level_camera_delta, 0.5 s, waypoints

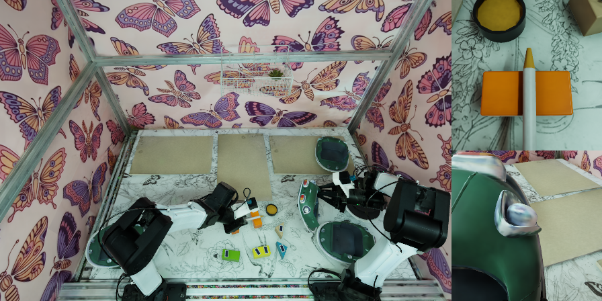R 310 736 413, -94 20 29, 30 2 95, 20. L 53 845 355, 64 75 15, 24 -1 -97, 24. Camera 883, -1 77 63, 100 2 0

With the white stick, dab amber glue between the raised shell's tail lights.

R500500500500500500480 L500500500500500500476
